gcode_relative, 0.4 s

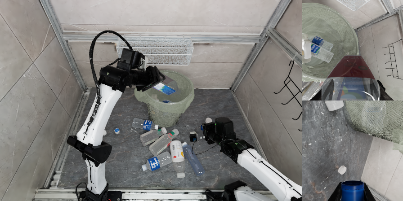R 314 -221 150, 76 15 -63, 59 22 77, 30. L 391 40 414, 48 -68 -55, -14 -68 72, 55. Camera -115 74 874, 65 -1 -76, 0 -100 1

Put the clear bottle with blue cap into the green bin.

T1 G91 G1 X15.3 Y-19.7 Z-33.8 A-8.5 B8.6 C-1.4 S0.0
T2 G91 G1 X28.3 Y-26.2 Z-34.3 A10.6 B-7.3 C-4.7 S15.1
